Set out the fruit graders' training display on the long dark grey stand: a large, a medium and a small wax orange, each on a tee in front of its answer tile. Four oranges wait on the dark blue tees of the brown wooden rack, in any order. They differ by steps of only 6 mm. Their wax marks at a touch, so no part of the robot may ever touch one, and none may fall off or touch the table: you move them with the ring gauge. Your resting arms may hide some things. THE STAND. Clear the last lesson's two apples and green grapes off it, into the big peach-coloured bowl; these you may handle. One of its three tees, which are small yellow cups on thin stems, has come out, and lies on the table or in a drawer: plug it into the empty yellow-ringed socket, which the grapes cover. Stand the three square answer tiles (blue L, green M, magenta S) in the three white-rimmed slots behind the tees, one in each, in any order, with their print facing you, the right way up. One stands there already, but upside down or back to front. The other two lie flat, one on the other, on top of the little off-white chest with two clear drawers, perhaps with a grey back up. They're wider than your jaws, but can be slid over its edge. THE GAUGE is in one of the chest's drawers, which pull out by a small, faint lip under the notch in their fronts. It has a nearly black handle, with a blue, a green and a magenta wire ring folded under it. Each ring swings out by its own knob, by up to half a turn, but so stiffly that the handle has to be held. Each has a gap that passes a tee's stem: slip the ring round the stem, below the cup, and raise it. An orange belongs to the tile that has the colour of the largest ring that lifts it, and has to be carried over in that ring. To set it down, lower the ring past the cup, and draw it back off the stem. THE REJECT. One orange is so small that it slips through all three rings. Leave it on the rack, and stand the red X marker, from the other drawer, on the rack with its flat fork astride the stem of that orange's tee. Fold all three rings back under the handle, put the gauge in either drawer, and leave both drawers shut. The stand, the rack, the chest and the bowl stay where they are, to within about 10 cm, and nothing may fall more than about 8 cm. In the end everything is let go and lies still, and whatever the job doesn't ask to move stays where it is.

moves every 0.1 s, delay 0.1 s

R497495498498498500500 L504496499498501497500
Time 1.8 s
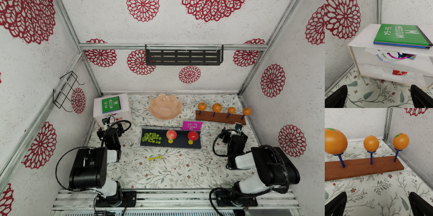C551 R612696368536526589593494464094 L419690375457527586590500544093

R494491496495496500500 L508492498496501494500
R486491488488490500500 L517494494491501485500
R478497482481485500500 L525497492487501478500
R471501477477481500500 L536502488482500471500
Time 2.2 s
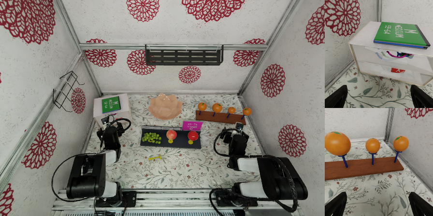C551 R610691366533529590594494468094 L421688374459533585589496544093

R467504473475478500500 L542509483478499466500
R461505469474475500500 L548514477475496463500
R456503466474473500500 L550515473473493462500
R449498466475471501500 L554516470470488462500
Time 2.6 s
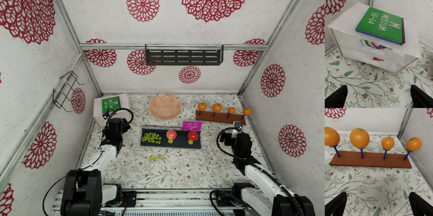C551 R602686360515542590599491488094 L435685373474555580586475545093

R444495464476470501500 L555513467467483463500
R436491468479469501500 L558513466463477467500
R432489471481469502500 L557513463459473470500
R427493479484472501494 L557512461457468477493
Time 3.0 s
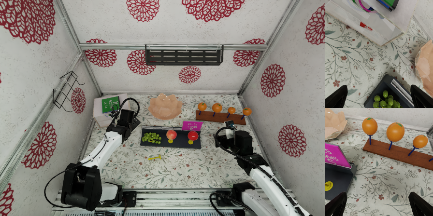C551 R584680353488557581598493519094 L454684369490580560568462562093

R426497487486475501494 L555509459456464483493
R433506493489480501494 L554507463459464491492
R444510497491486501500 L550506467463466497495
R460508502496492502500 L538507473470472501495
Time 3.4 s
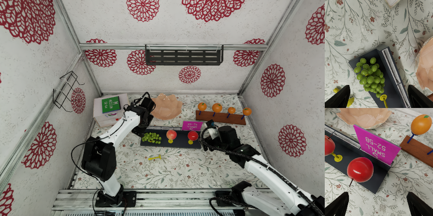C551 R561683349468569565588497547088 L477685366496596527542477588084

R469500509500495504500 L528508478477478503500
R479496515503499505500 L514511482484485504500
R484494517505500505500 L506514487490491503500
R487494514504500504500 L497518489493494503500
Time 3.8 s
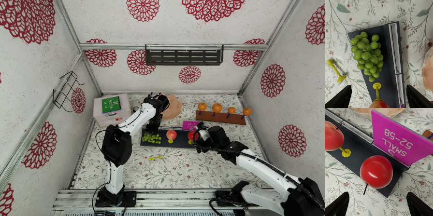C551 R553689349465573558585499553087 L489688365494599509525492596081

R489496511503500503500 L493520491494496503500
R491496508502500502500 L492522490494497503500
R493493506503500502500 L492519490494498503500
R494491505503500503500 L493514492495499503500
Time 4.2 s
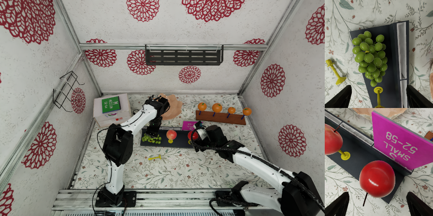C551 R551690351464573558585499553087 L489692364493599507522495597081

R494490505503500503500 L494509493495499503500
R495491504503500503500 L494506493495499502500
R495491504503500502500 L493506492495499503500
R496492503 L493506492495499503500
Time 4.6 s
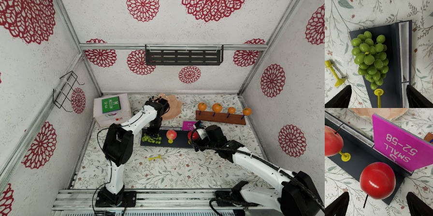C551 R551690351464572559585499553087 L489694364493599507522495597081

R497493503 L493506492495499503500
R498494503 L493506492495499503500
R498495502 L493505493495499503500
R499497501 L494502494496499502500
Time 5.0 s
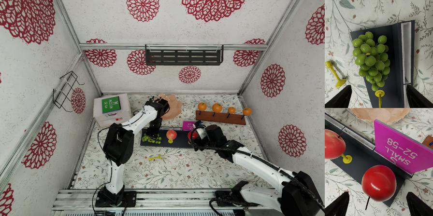C551 R550689352463571560585500553087 L489695363492600506522496597081

L496500496
L499499498
hold
hold
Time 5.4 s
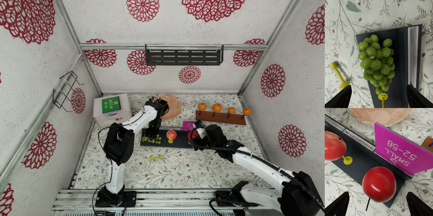C551 R550688352462571560585500553087 L487696362490599502522501598081

L501498501
L501499501
L501499501
L501499501
L501499501
L501499501
L501499501
R499502502 L501502502
R498503504 L501505502502500499500
R496507510500501501500 L501512503
R494512515 L501519504
R493517518 L501523505503500499500
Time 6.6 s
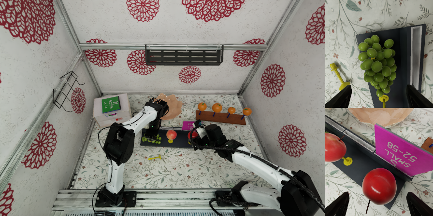C551 R549688353462570560585500553087 L487697361490599501521501598081

R494517517 L501526506503500499500
R495511514 L501521506503501499500
R497507510 L501519507503500499500
R499506508 L500518507
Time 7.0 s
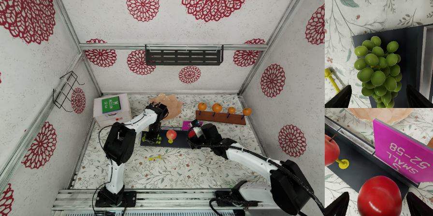C551 R547693357463571560585500553087 L487704361490599502521501598081

R500507506500501500500 L499519505
R501509504 L498516504
R502508503 L498514504
R503507502 L498513504
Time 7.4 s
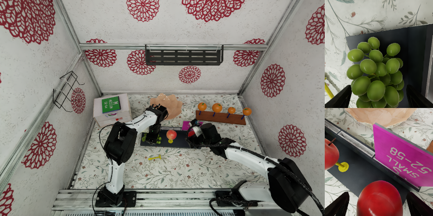C551 R546694358462570561585500553087 L487707361491600502521500598081

R503507502 L498513504
R503507502 L498512504
R503506501 L498512503
R503505500 L498511502500501501500
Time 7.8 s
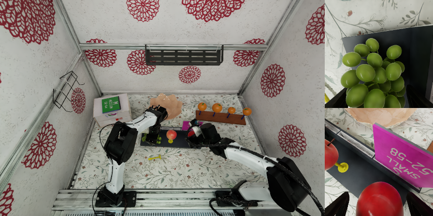C551 R546694358462570561585500553087 L487710361491600503521499598081

R503503500 L497509502
R502503500 L498507502
R502504499499500499495 L498506503
R501503498499500499495 L498505502
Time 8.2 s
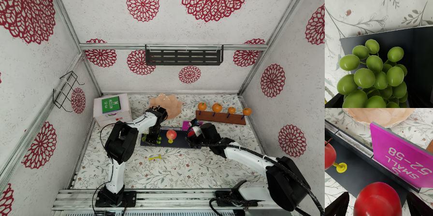C551 R546695359462570561585500553086 L486711361491600502521500598081

R501503498499500499490 L498505502
R501502498499500500490 L498505502
R501502498499500500490 L498503502
R501502498499500500490 L499502503
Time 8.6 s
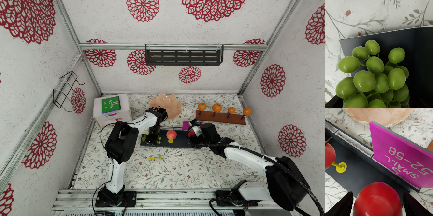C551 R546695359463570561585500553075 L486712361491600502521500598081

R501502498499500500490 L499501503
R501502499499500500490 L499501503
R500501499499500500490 L500500503
R500501499499500500490 L500500503
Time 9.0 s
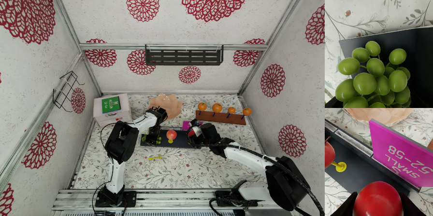C551 R546695359463570560585500553061 L486713361490600502522500598081

R500501499499500500490 L500500503
R500501499499500500490 L500500503
R500501499499500500490 L500500503
R500501499500500500495 L499500502
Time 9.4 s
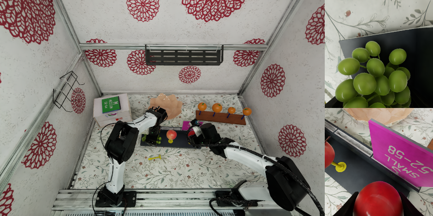C551 R546695359463570560585500552057 L486713361490600502522500598081

R500500499500500500495 L499500502
R500501499500500500495 L499500502
R500501499500500500505 L500500502
L499500502501500500495
L499500502501500500495
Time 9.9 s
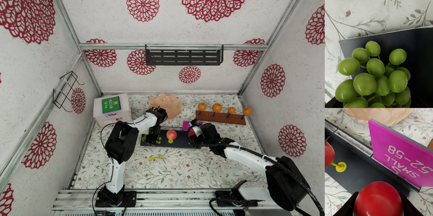C551 R546695359463570560585500552057 L486713361490600502522500598081

L500499501500500500490
L500499500500500500490
L500499499500500500490
L501498497499500500490
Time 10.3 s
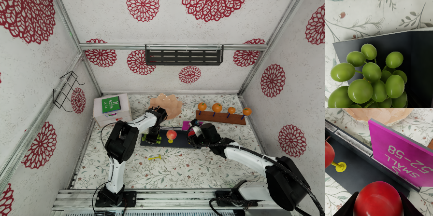C551 R546695359463570561585500552057 L486713363490599504521498598067

L501498495499500500490
L501498495498500500490
L501498495498500500490
L501498495498500500495
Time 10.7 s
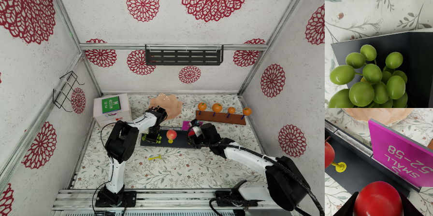C551 R546695359463570561585500552057 L486713363490599504521498598059

L501498495498500500495
L501498495498500500495
L501498495498501500505
L501498496
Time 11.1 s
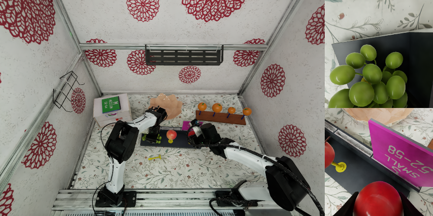C551 R546695359463570561585500552057 L485713363490599504521498598059

L501498497
L502498498
L502499500
L503499502
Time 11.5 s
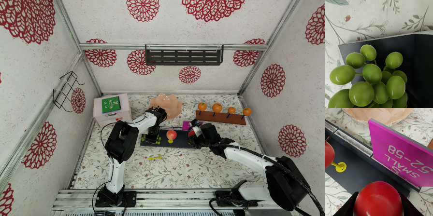C551 R546695359463570561585500552057 L485713362489599502521500598059

L503499503
L503499502
L502499502
L501500502
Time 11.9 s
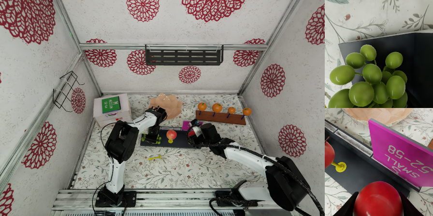C551 R546695359463570561585500552057 L485713362490599502521501598059

L501500502
L501500502
L501500502
L501500502
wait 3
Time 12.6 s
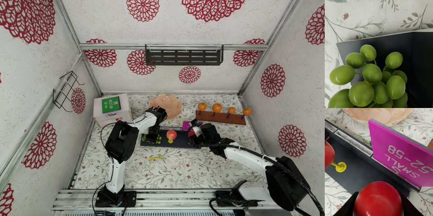C551 R546695359463570561585500552057 L485713362490599502521500598059

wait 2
L499495499500500500490
L499491499
L497481496499500501490
L494471493497501503490
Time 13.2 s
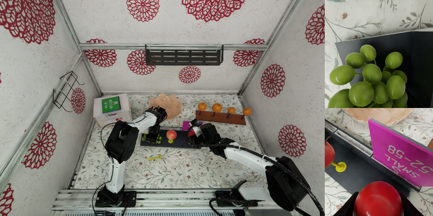C551 R546695359463570561585500552057 L486712362490599503521499598059

L491458498499505505490
L489449505502510507490
L490442520508518511490
L491440532512525515490
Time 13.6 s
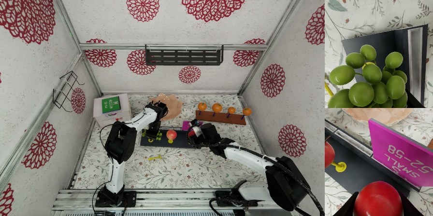C551 R546695359463570561585500552057 L486704364490599504525499597059

L498442549519531519490
L504448561522535522490
L512464571524538526490
L516475579525538528490
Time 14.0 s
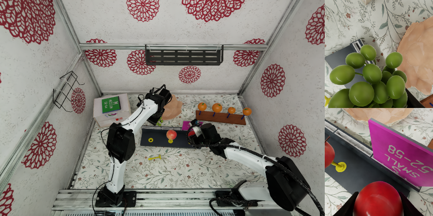C551 R546695359463570561585500552057 L489682380486595529549481585059

L518483585528536530490
L521483592531535529490
L524490592531533527490
L528495591531531525490
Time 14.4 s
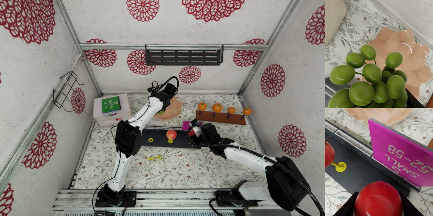C551 R546695359463570561585500552057 L496677405482579559584481551059

L525511580527528522490
L519522571523524519490
L507533554517518515490
L499543540511513511490
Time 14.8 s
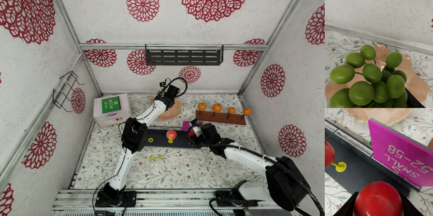C551 R546695359463570561585500552057 L505684425490563577598492519059

L496543526507509507490
L498538518506505503490
L501528513506503500490
L502523511506501499490
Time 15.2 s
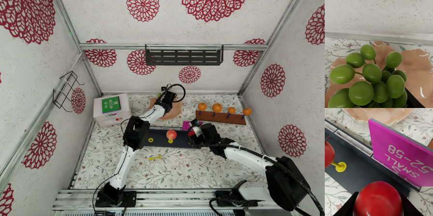C551 R546695359463570561585500552057 L504699430491561579599502510059

L501517510505500498490
L500515509504500498490
L499511507503500498490
L498509506503500499490
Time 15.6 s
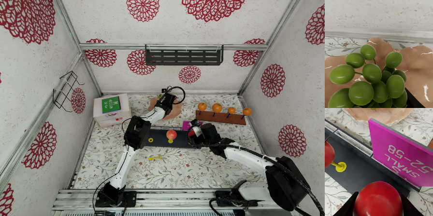C551 R546695359463570561585500552057 L505702431492559580600501509059

L498508506503499499490
L497508506503499499490
L497508506503499499490
L497508506503499499490
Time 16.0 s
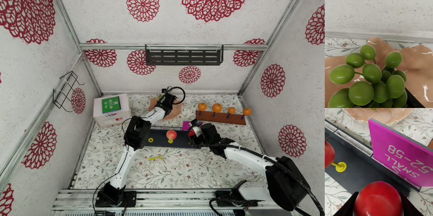C551 R546695359463570561585500552057 L505703431493559581600501508059

L497508505502499499535
L497505504501499499535
L497500503501499499524
L498499501
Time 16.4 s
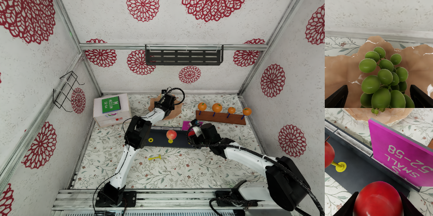C551 R546695359463570561585500552057 L505705432493558581600500509092

hold
hold
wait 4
R500500500500500500490 L502496495
L503492492
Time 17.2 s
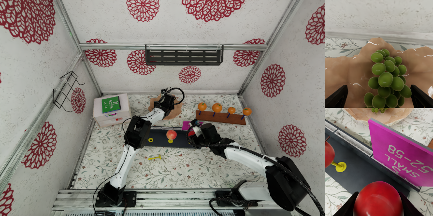C551 R546695359463570561585500552057 L504705433493557582600500509093

L503483480496503503500
L504472470493506506500
L501454454488513510500
L502440444485519513500
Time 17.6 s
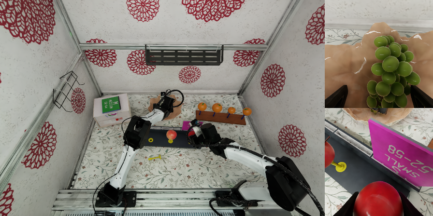C551 R546695359463570561585500552056 L502708427491563577600505508093

L498437431481526517500
L493444423477530520500
L488457415473534521500
L484468411471536521500
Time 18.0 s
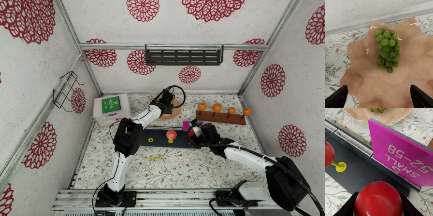C551 R546695359463570561585500552056 L500689410496574568597519485093

L481475407472538518500
L480477404473539515500
L483478402475540512489
L488478402477541510489
